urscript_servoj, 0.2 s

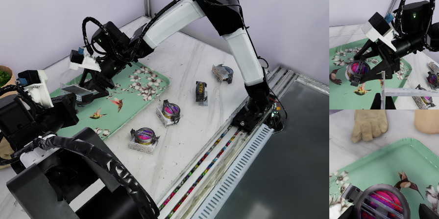R joints 30 122 82 1 -29 -14, 430 60 96, 33 76 -55, 89 -45 -9, 71. L joints -3 79 37 17 53 -4, 341 146 191, 49 -84 -24, -74 -55 39, 2. Camera -127 331 648, 43 -51 -75, -76 -65 1
servoj([0.5297, 2.1218, 1.4316, 0.0163, -0.5052, -0.2497]) # right
rq_move(59) # right
servoj([-0.0536, 1.3751, 0.6448, 0.2961, 0.9261, -0.0622]) # left
rq_move(249) # left

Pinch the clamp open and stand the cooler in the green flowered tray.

servoj([0.5300, 2.2048, 1.5038, 0.0121, -0.4194, -0.3359]) # right
rq_move(172) # right
rq_move(255) # left
